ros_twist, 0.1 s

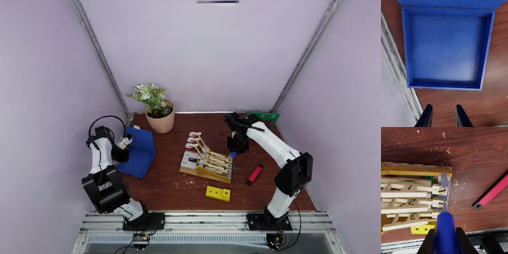R 295 -155 173, 2 -1 -100, -16 -99 1, 23. L 276 437 142, 19 -6 -98, -30 -96 0, 24. Camera -123 67 884, 64 1 -77, 0 -100 -1

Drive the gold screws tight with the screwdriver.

right_twist: {linear: {x: 0.002, y: 0.003, z: -0.004}, angular: {x: -0.04, y: 0.01, z: 1.92}}
right_gripper: {position: 0.012}
left_twist: {linear: {x: 0.000, y: 0.000, z: 0.000}, angular: {x: 0.00, y: 0.00, z: 0.00}}
left_gripper: {position: 0.024}
